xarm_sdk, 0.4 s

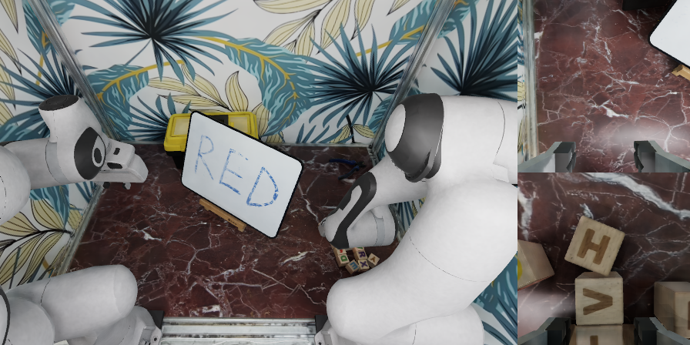R 315 -346 30, -2 -1 -100, 21 -98 0, 45. L 329 354 263, 0 0 -100, 0 -100 0, 44. Camera -102 -45 882, 62 0 -79, 2 -100 2
right.set_servo_cartesian([315.4, -345.6, 29.8, 179.9, 1.0, 11.9])
right.set_gripper_position(491)
left.set_servo_cartesian([329.0, 353.9, 262.8, -179.7, -0.3, -0.1])
left.set_gripper_position(477)

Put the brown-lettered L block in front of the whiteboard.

right.set_servo_cartesian([309.4, -345.2, 21.8, 180.0, -0.2, 12.5])
right.set_gripper_position(511)
left.set_gripper_position(474)
